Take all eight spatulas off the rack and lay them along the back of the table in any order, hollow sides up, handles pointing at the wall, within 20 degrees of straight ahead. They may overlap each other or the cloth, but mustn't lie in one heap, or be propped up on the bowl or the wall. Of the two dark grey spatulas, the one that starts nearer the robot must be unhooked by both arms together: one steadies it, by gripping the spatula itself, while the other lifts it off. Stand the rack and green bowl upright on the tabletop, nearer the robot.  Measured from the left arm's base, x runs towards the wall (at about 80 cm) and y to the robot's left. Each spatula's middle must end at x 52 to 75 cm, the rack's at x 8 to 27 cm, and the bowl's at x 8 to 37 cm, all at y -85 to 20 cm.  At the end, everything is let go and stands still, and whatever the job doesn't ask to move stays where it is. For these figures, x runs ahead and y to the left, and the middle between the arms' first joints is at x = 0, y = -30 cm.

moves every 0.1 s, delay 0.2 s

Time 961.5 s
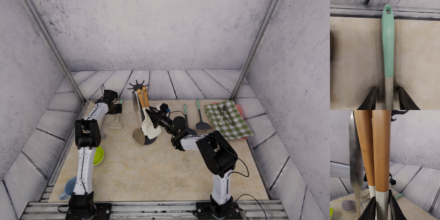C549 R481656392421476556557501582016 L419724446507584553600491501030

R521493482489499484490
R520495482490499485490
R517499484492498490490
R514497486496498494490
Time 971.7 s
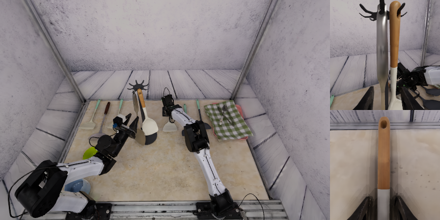C549 R512723446499575566600501501034 L467655381543477587590500456037

R501496501 L504486520
R501496501 L503490515
R501496501 L504492512
R500496501 L504493510
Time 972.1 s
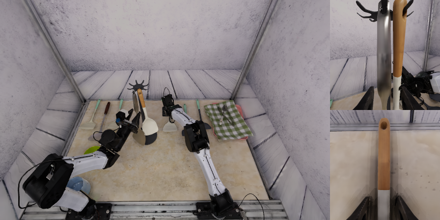C549 R512723446499575566600500501035 L468652386541475588590500457037

R500497501 L505492511
R500497500 L504491511
L504492511
L504492511
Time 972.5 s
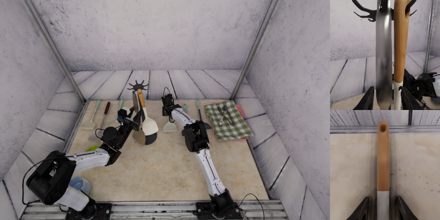C549 R513722446500574567600500500035 L470651388541475588590500457037

L503493510
L502494507
L501495505
L501495503
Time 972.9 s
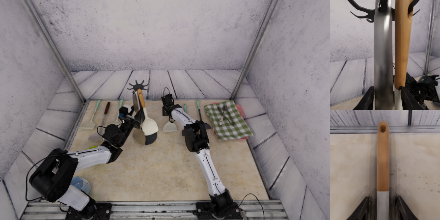C549 R513722446500574567600500500035 L471651391541475588590500457037

L500495503
L500494503
L500494503
L500495503
L501497502
